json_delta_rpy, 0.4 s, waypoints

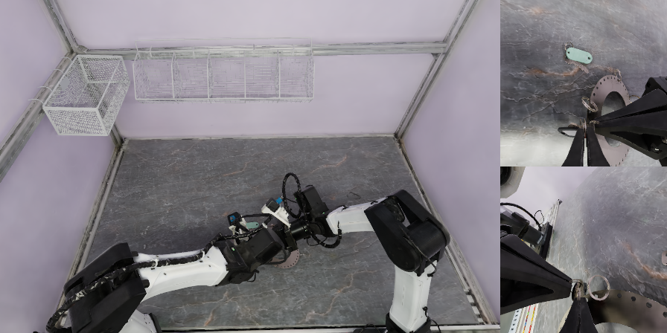R 251 14 68, -25 91 -34, 75 -4 -66, 2. L 234 42 82, 59 -17 -79, 22 -90 36, 2. Camera -119 62 871, 64 -1 -77, -2 -100 0

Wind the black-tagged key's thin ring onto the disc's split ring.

{"right": {"position": {"x": -0.5, "y": 1.2, "z": 3.1}, "rotation": {"roll": 0.9, "pitch": 0.2, "yaw": 0.5}, "grip": 0.00}, "left": {"position": {"x": 2.9, "y": 1.2, "z": 1.6}, "rotation": {"roll": 0.3, "pitch": -0.7, "yaw": 0.8}, "grip": 0.00}}
